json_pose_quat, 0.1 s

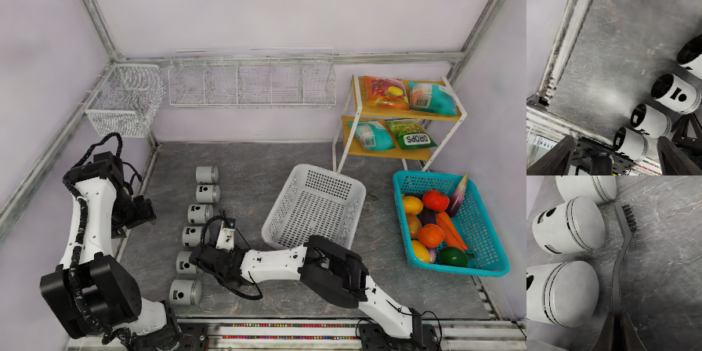R 258 202 32, 71 31 -63, 4 -92 -39, 8. L 238 398 189, 7 4 -100, 49 -87 0, 74. Camera -120 39 852, 63 2 -78, 1 -100 -2
{"right": {"position": [0.258, 0.202, 0.032], "rotation": [0.194, -0.901, 0.058, -0.383], "gripper": 0.008}, "left": {"position": [0.238, 0.398, 0.189], "rotation": [0.009, -0.966, -0.254, -0.038], "gripper": 0.074}}

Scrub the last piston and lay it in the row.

{"right": {"position": [0.256, 0.202, 0.020], "rotation": [0.192, -0.906, 0.050, -0.374], "gripper": 0.022}}
